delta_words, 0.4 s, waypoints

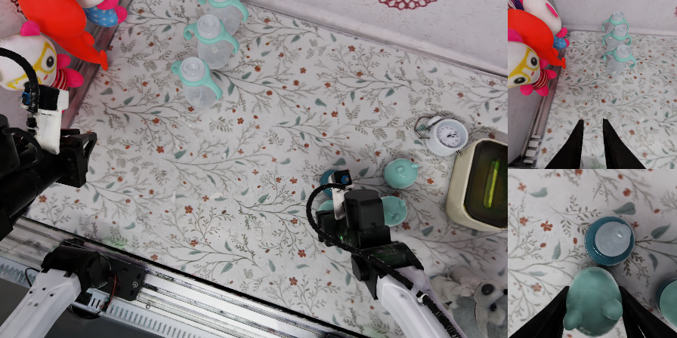R 189 737 70, -8 91 40, 98 1 18, 66. L -284 525 178, 17 71 69, 97 0 -24, 27. Camera 762, 1 97 23, 100 -1 0

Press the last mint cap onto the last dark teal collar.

R right 2 up 13 near 2 tipnear 1 close 40 L right 0 tipaway 0 open 1
